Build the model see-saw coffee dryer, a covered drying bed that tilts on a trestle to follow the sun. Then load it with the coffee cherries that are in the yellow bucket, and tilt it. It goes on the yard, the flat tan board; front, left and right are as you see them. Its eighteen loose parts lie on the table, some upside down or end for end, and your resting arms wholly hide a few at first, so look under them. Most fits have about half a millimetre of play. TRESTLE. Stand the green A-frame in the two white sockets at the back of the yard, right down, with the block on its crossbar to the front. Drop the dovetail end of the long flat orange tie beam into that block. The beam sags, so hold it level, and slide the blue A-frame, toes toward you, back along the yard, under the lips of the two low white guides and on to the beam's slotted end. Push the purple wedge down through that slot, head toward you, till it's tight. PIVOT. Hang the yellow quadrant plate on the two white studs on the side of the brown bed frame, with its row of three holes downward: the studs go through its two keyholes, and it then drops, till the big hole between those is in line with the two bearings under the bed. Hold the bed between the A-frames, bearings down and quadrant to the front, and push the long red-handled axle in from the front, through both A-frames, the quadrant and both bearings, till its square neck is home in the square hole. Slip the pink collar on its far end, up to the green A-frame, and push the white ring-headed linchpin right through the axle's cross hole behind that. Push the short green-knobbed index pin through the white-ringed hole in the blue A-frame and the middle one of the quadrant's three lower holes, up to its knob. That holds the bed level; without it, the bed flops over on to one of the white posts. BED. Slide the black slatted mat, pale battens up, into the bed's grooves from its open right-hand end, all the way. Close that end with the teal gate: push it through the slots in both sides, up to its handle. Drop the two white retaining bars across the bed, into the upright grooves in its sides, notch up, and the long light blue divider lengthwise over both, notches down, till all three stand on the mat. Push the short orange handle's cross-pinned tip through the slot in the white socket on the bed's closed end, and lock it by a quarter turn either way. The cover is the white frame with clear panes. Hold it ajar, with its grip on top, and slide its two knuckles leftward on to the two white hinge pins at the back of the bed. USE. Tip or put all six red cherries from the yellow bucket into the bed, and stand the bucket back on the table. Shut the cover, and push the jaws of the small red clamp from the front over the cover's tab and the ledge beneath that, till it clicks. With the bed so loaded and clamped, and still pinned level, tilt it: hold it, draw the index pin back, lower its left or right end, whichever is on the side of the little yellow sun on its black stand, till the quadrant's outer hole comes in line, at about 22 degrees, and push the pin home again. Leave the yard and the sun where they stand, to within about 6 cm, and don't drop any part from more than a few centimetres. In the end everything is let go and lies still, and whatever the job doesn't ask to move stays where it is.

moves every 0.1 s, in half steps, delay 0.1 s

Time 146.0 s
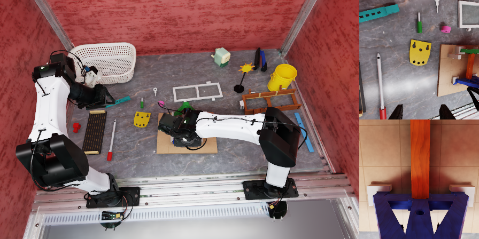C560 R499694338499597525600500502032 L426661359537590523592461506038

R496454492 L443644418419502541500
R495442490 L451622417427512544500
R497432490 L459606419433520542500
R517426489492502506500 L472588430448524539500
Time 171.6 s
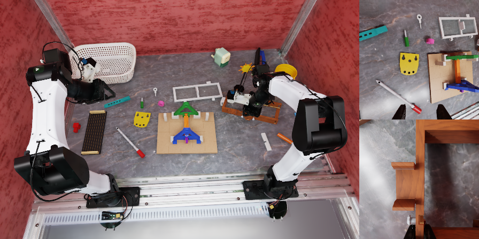C560 R564695370484599507537499593007 L430649362542582540590457494032

R502524496
R502526492
R505526490
R504524492
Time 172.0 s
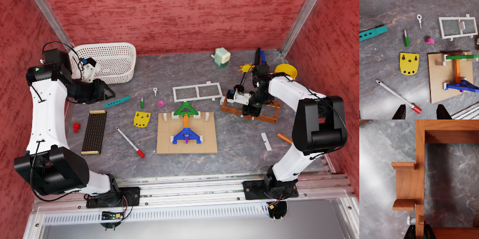C560 R564695371484598509537497593007 L430649362542582540590457494032

R504522492
R503522490
R503522490
R505522490
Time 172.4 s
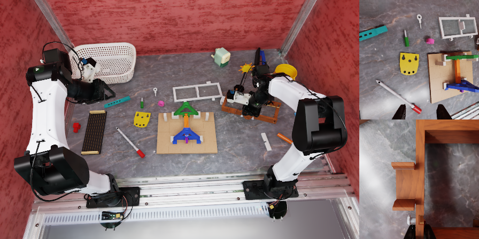C560 R564696371484598510537497593007 L430649362542582540590457494032

R505518490
R502516494
R502512496
R502506498
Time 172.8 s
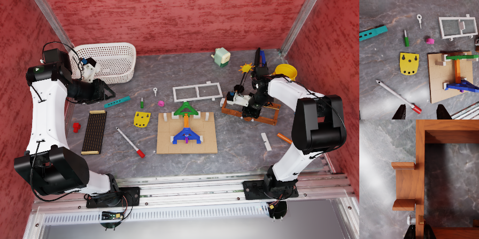C560 R564697370484598508538498593007 L430649362542582540590457494032

hold
hold
R500500500
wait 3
R500498500500500500524
R500494498500500500524
R500494498500500500519
